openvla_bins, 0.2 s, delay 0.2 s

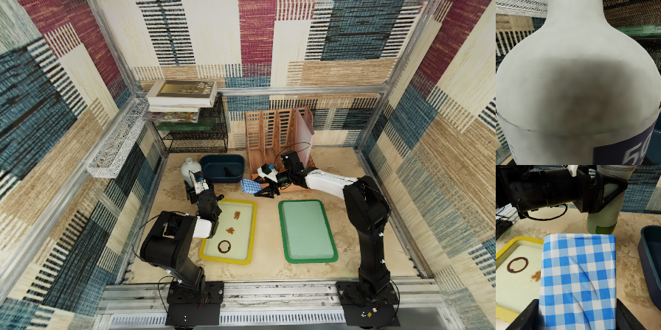R 34 97 881, -93 33 14, -16 -73 66, 59. L -228 63 883, -54 -63 56, 84 -35 42, 66. Camera 882, -3 -66 -75

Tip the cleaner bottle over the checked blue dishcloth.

128 128 128 128 128 128 52 142 129 124 127 135 138 72
